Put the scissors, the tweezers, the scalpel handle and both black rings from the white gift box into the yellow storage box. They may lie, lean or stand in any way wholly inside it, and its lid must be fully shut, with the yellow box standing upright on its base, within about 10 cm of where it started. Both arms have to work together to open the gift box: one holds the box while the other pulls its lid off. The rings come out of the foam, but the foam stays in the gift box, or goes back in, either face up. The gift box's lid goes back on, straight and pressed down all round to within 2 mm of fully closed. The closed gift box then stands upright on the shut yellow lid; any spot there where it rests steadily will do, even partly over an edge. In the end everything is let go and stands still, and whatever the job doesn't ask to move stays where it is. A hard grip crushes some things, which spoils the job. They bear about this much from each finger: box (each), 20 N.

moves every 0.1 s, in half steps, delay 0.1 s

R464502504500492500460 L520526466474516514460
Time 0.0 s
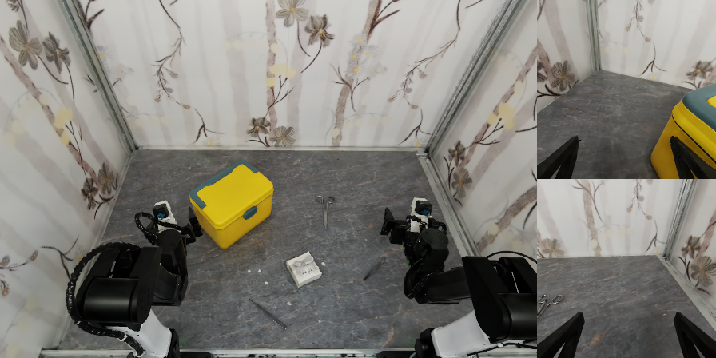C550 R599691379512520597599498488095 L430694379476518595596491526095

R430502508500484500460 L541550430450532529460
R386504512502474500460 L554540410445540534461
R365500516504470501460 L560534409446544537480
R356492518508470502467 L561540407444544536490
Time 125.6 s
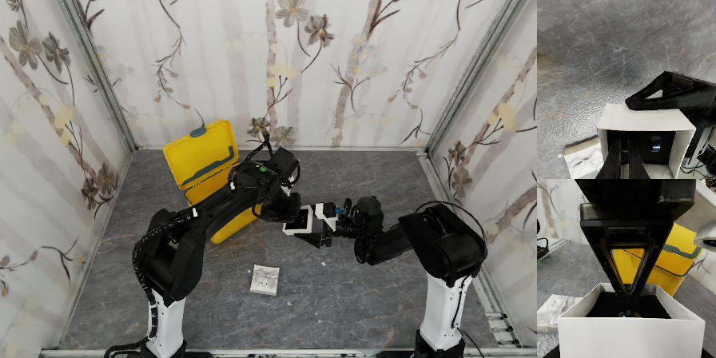C550 R520690369402509517516482597068 L516689368542590510589461479007

L471442491502506500500
L455426516523516499500
L437418543540524497500
L413426582564528500500
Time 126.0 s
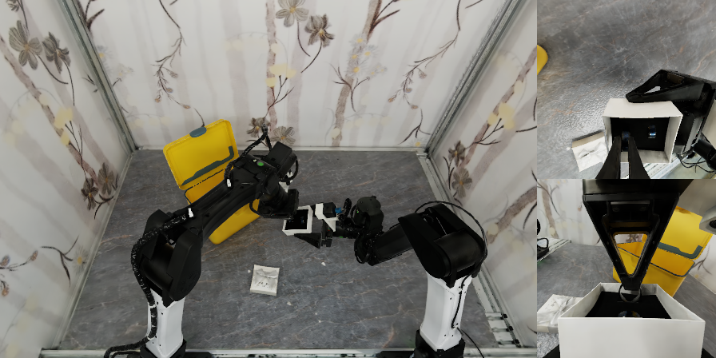C550 R520690369402509517515482597068 L513684369541590512589463474007

L402440611579530504500
L395462617585530514500
L393476617585528522500
L390474612583526530500
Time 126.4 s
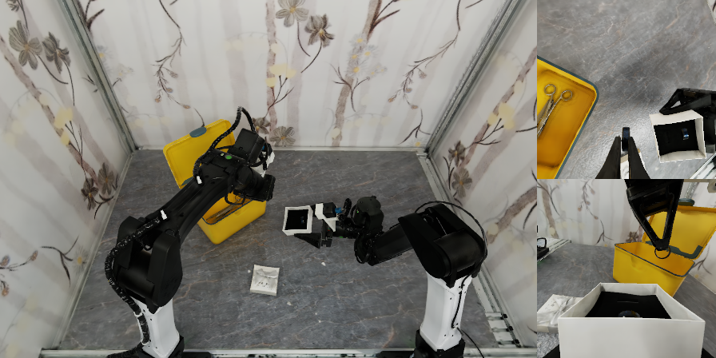C550 R520690369402509517515482597068 L497678385541584535586476456007

L386464609583524532500
L391458596575518532500
L399460581566514532500
L420468553549508526500
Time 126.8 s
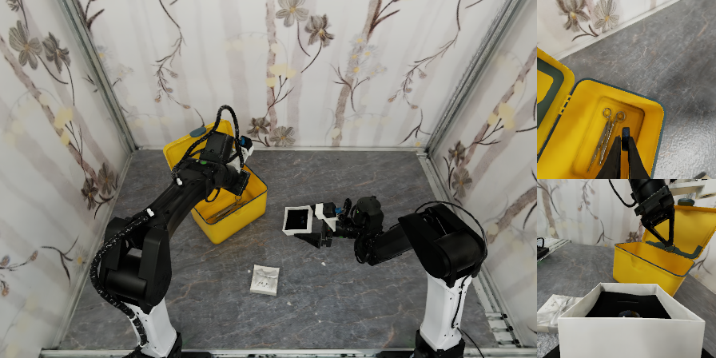C550 R520690369402509517515482597068 L479680400533576556584504446007

L437476533535504518500
L461474518524502510500
L477470511519502506500
L488468506516502504500
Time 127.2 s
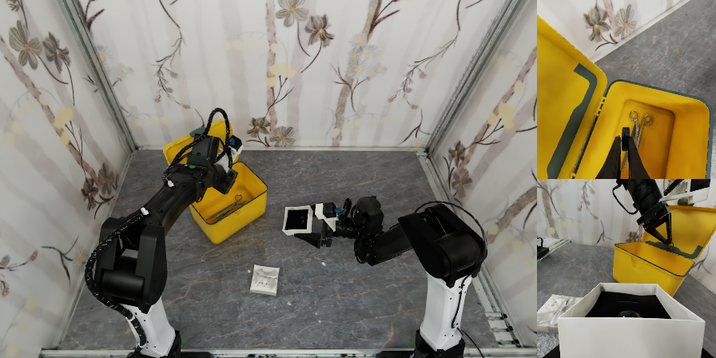C550 R520690369402509517515482597068 L470681406527572564582517445007

L491468502514502501500
L491470502512500501500
L492470500512500501500
L492474500510500500500
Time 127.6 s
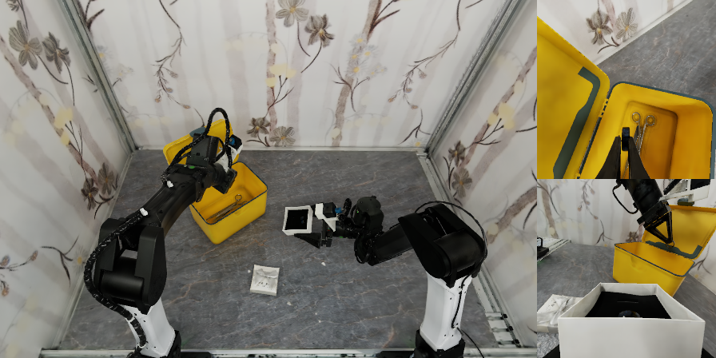C550 R520690369402509517515482597068 L469679406527570566581520445007

L494486501
L496498501
L498506500
L500508500
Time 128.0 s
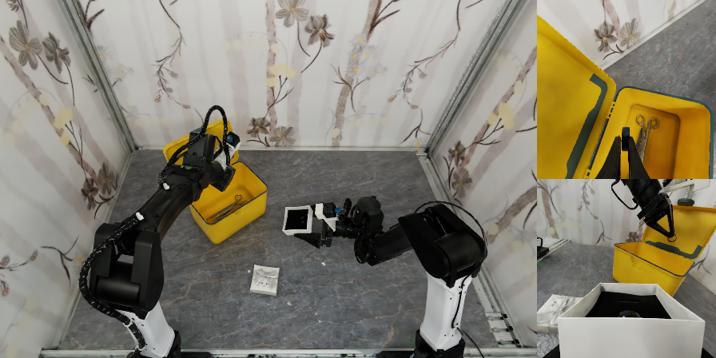C550 R520690369402509517515482597068 L468676406527567569581522446007

L500506500
L500504500
L500504500
L500504500
L500504500
L500504500
L500504500
L502532500492502500500
L502560500485502503500
L502588500478502505500
L502608500474504506500
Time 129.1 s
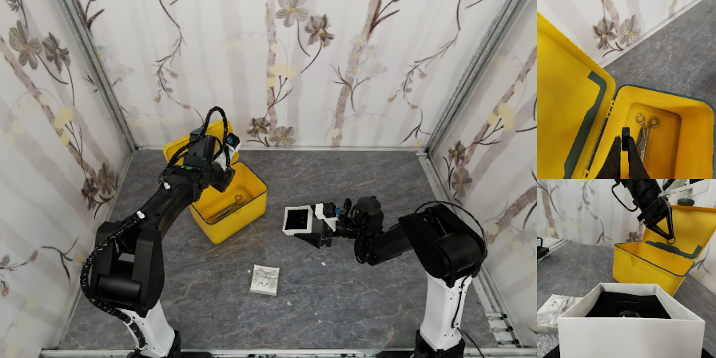C550 R520690369402509517515482597068 L468679407527569567581522446008

L502610499474504506500
L501608496476504507500
L501602494476504505500
L503600497478504505500
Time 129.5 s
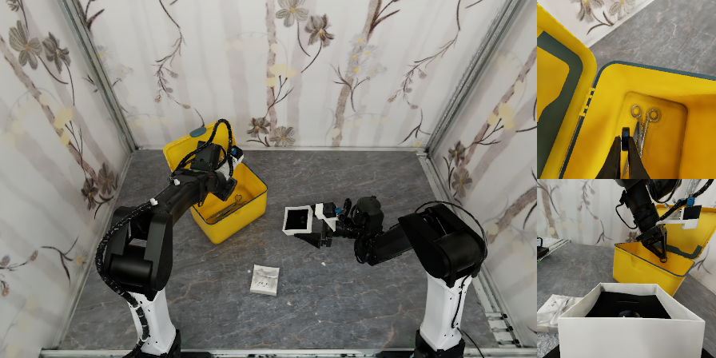C550 R520690369402509517515482597068 L468695407525578558580517443008

L505592497479504503500
L505582495481504504500
L507570496483502502500
L509560498485502501500
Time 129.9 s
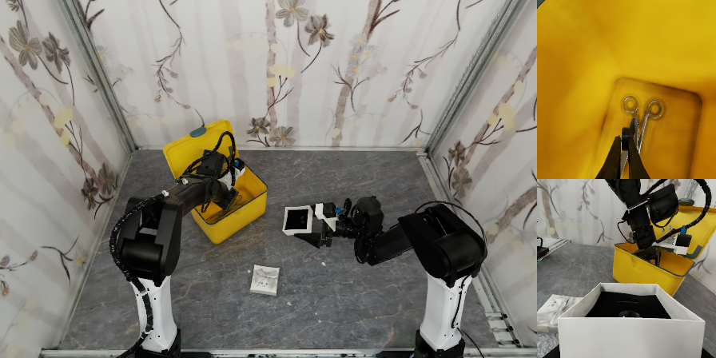C550 R520690369402509517515482597068 L468709405523584549579513440008

L510538500492502500500
L512520503
L511504505
L511502505
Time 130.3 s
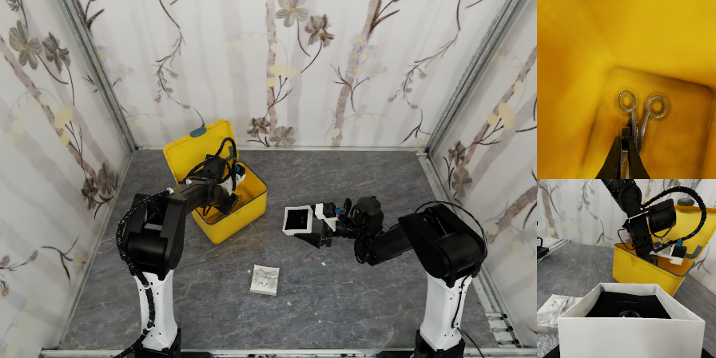C550 R520690369402509517515482597068 L467715404522586545579511440008

L509504504
L510504502
L510504502
L508504502
L504502501
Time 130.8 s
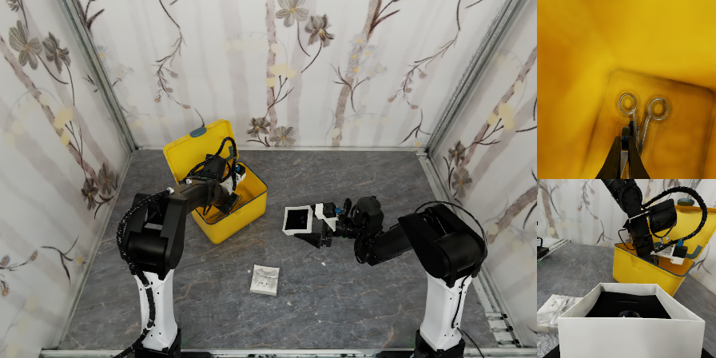C550 R520690369402509517515482597068 L468715405522586545579511440008

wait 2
L503502497
L503502497
L501502496
hold
L500502498498500500517
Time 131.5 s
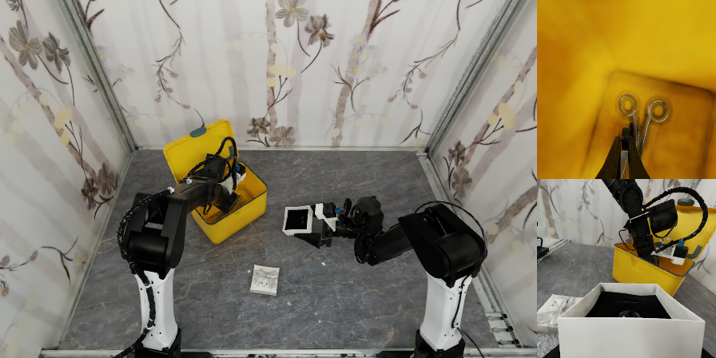C550 R520690369402509517515482597068 L468715405523586545579511440008

L500502498498500500517
L500502500498500500511
hold
hold
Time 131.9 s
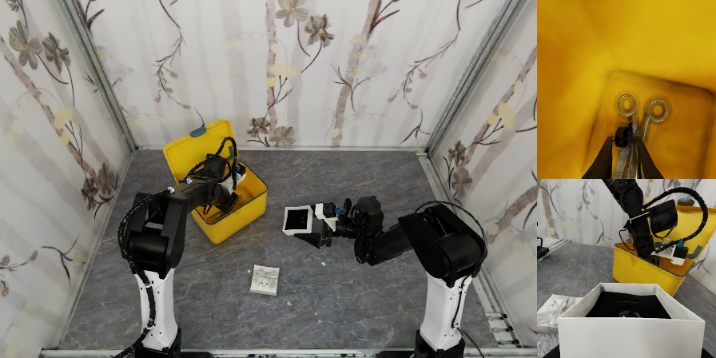C550 R520690369402509517515482597068 L468715405523586545579510439023

hold
L498464501508500500500
L495428505517500498500
L495384505526498496500
L495346505534496494500
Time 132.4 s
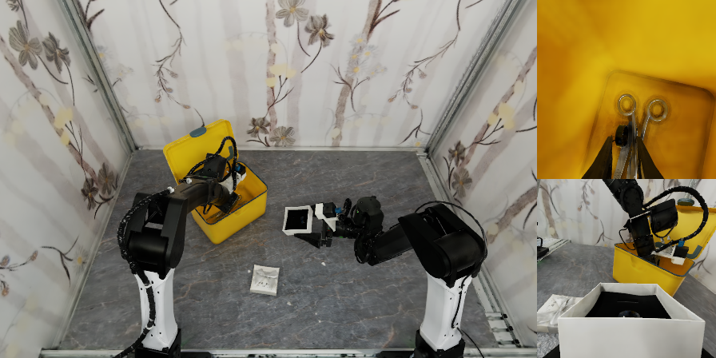C550 R520690369402509517515482597068 L468713405523586546579511439023

L494330499537494490500
L492340492534490487500
L515374460509482478500
L540404435489478469500
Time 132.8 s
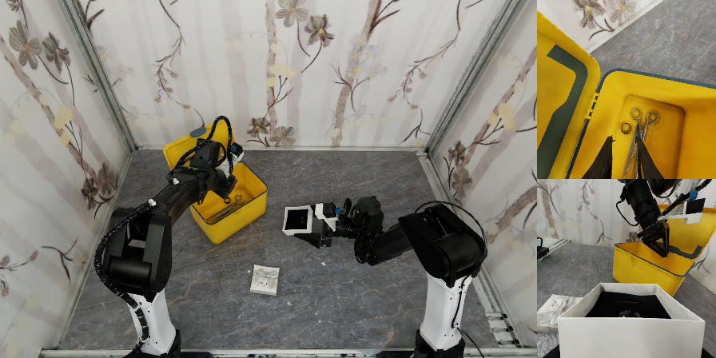C550 R520690369402509517515482597068 L469688407526574561581517444023

L577434407464474459500
L607446394452474452500
L615450385445472452500
L610454380441470455500
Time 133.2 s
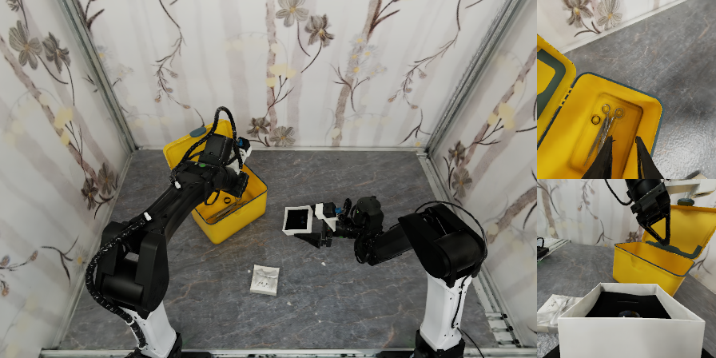C550 R520690369402509517515482597068 L483679395535578552587494451023

L600452378437466461500
L597448375436466465500
L594450386443470472500
L594458399450476476500
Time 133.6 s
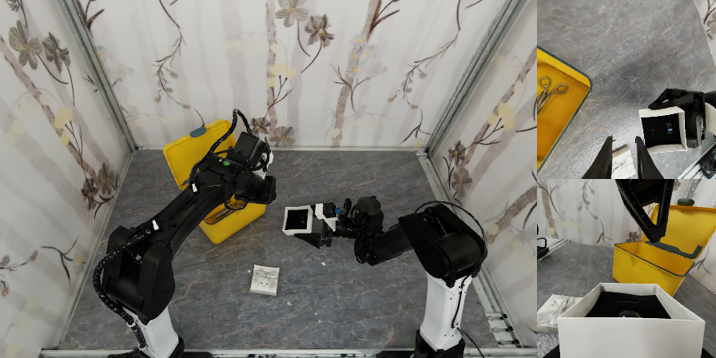C550 R520690369402509517515482597068 L503673376545583533587465466023

L570494438463488489500
L548536472473498500500
L520546494482498506500
L500530502490496506500
